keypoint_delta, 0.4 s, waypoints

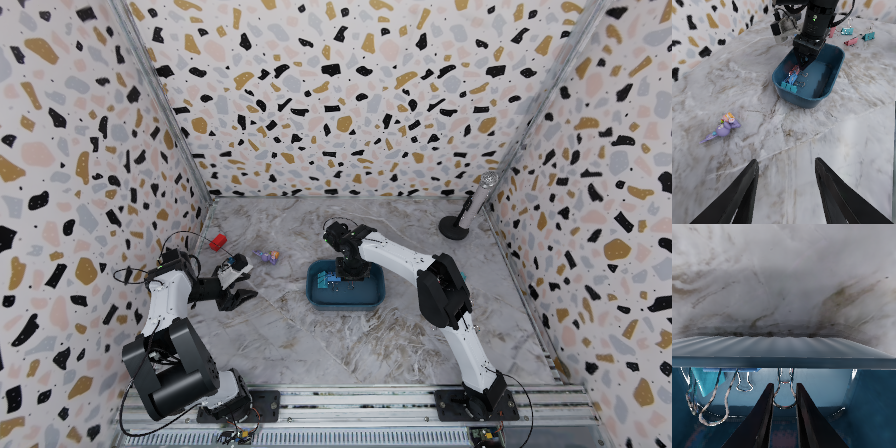R 63 849 475, 1 99 12, 100 -1 1, 20. L -225 737 387, 70 59 40, 50 0 -87, 59. Camera 891, 1 77 64, 100 -2 0

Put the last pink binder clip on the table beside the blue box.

R500438500519500500479500500 L500500500502500496498500504
